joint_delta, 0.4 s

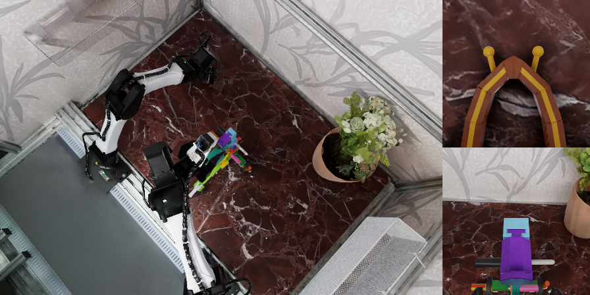R joints 65 98 113 -67 55 44, 286 -15 364, 89 -3 -45, -1 -100 4, 46. L joints -3 130 95 -29 -16 -30, 528 323 17, 43 25 -87, 51 -86 0, 91. Camera 179 -152 1166, 15 15 -98, 71 -70 0

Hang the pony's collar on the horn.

R500500500500500500499 L500500500502502502458
